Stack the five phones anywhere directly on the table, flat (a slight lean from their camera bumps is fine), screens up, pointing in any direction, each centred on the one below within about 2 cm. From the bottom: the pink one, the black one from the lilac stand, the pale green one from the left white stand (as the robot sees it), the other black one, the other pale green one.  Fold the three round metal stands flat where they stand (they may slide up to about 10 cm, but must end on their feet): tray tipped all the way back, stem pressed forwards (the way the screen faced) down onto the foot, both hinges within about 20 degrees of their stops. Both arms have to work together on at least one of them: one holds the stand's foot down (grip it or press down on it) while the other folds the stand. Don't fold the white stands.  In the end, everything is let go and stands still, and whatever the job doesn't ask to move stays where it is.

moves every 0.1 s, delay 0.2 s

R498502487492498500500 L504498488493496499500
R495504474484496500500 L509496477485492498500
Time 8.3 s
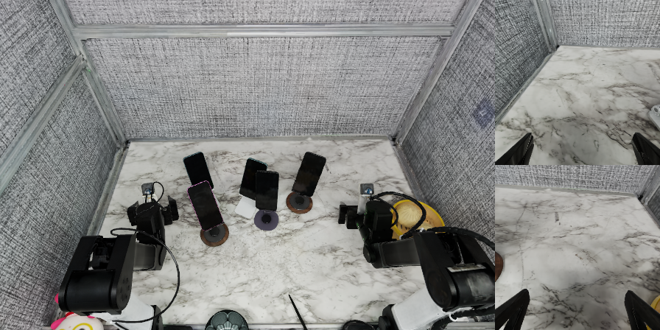C550 R588706381508545589600493495092 L422700381472534590596510526092

R492489463479493501500 L516481464484489498500
R490477458475491501500 L520470457484487499500
R488474453471490501500 L516473447486485499500
R488478446467489501500 L511481439487483499500
R489483445463489501500 L516485448489482497500
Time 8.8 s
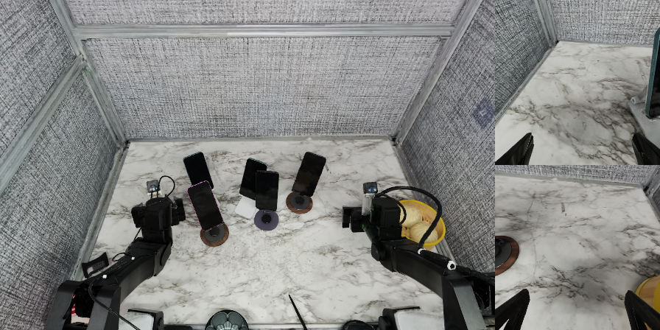C550 R586697373503556583600494501092 L431689373470542586595510528092

R489482448460489501500 L524481462491482496500
R492481462469491501500 L528485480491482495500
R494483472479494501500 L526492489492482495500
R497492477485496501500 L518501491492483497500
R498495483490497501500 L519502494492485497500
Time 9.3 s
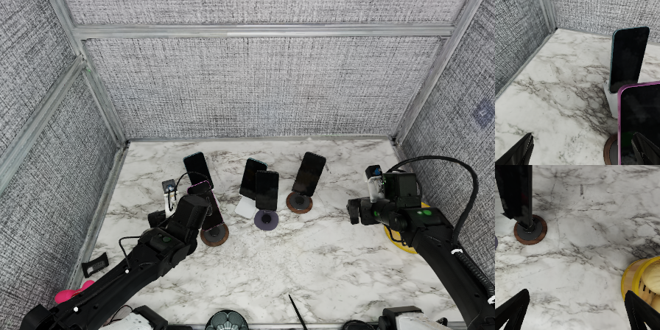C550 R582680362493577563599497514092 L448680362466553578593505536092

R498492491495497501500 L522498497493487497500
R499491496498498501500 L523496500494489498500
R499492498 L511496498496491500500
R499492500 L507496498497494501500
R499494500 L505495500498495501500
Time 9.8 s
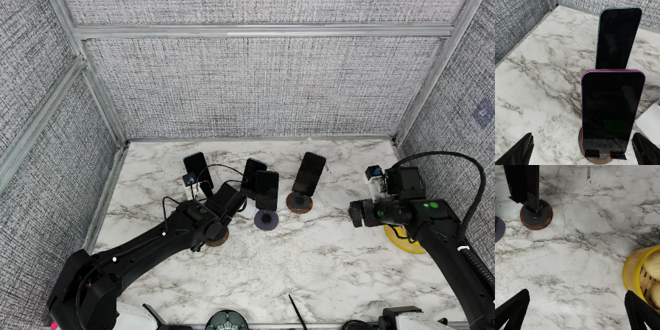C550 R582679358491583555599499516092 L461682363461564567588504547092

R500494500 L510493503498497501500
R500494500 L511494503
R499493500 L508495502
R499494501 L507496501498499501500
R500497501 L504496500
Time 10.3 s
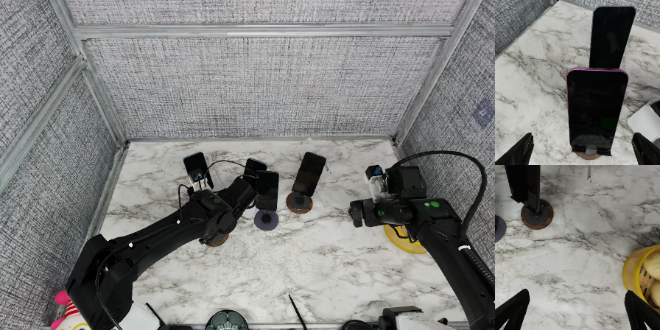C550 R582678358491583555599500517092 L466681365460565564586504550092

L504496500
L505496500
L507496502
L505496501
L502496499
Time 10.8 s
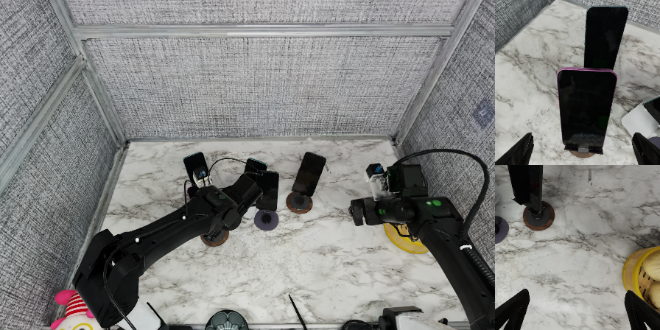C550 R582677358490583555598500517092 L468681366460566563586503551092

L499496497
L498496497
L499496498
L499496498
L499497498
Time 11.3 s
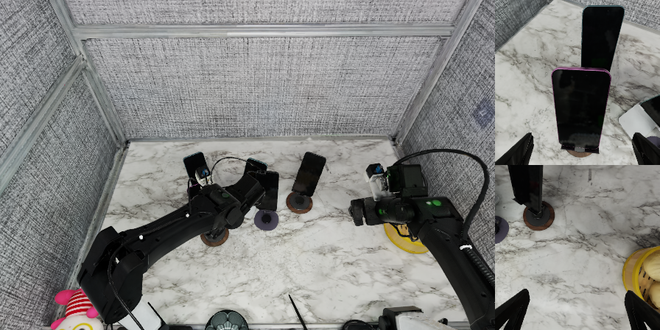C550 R581677358490583555598500517092 L469681366460566563586503551092

L498499499
hold
hold
hold
L499498501
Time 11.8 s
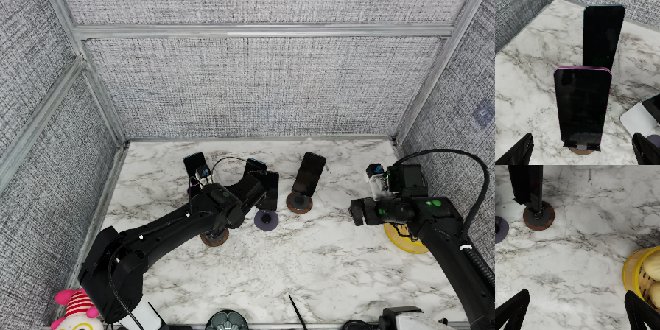C550 R581677358490583555598500517092 L469680366459567562586505551092

L499498501
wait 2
L502500505503504497500
L505501510505508494500
L501507513505509493500
L496510515505509493500
L493513516503507494500
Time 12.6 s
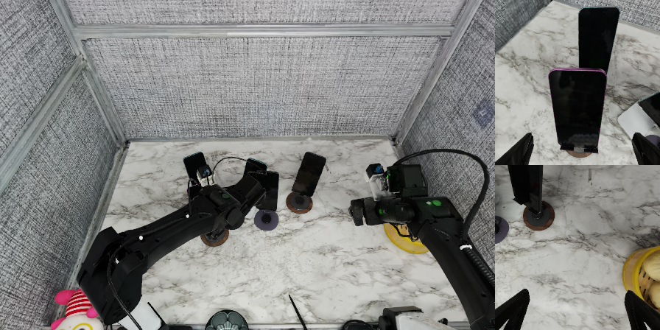C550 R582677358490583555598500517092 L470681367462565565588503548092

L495514515502505496500
L498512512500504496500
L499511510500503497500
L499511506499503497500
L498514504498503498500
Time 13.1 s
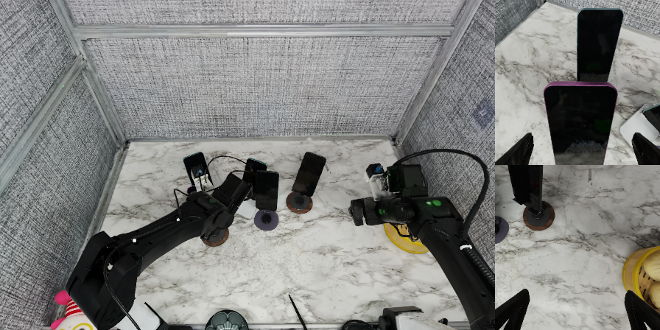C550 R582677358490583555598500517092 L466684372466564569589499546092

L498516503497503499500
L498516504497502499500
L498516504497502499500
L497516503497502499500
L498514501497502499500
